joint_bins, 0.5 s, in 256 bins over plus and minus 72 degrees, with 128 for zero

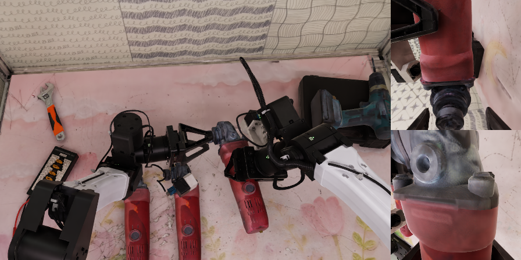R joints 29 107 91 -53 -21 23, 348 -43 148, 10 47 -88, 18 -87 -45, 66. L joints -15 120 62 43 62 107, 423 36 144, 21 -97 -10, 4 11 -99, 59. Camera 59 60 899, 46 0 -89, 0 -100 0

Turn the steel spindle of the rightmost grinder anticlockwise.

128 128 128 128 128 128 70 128 128 128 128 128 128 164
